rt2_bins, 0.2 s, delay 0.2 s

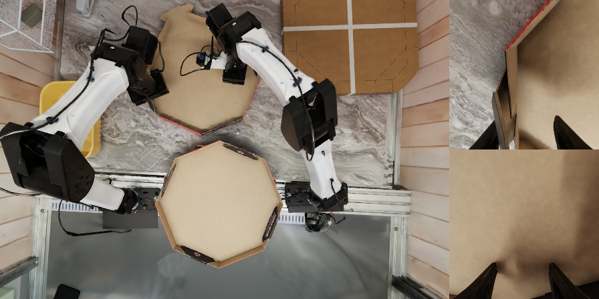R 403 -51 15, 0 -1 -100, 99 -15 1, 60. L 332 206 40, -1 4 -100, 37 -93 -4, 56. Camera 139 -13 739, 2 0 -100, -3 -100 0

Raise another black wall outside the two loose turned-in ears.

0 128 128 128 128 128 128 90 128 128 128 128 128 128 103
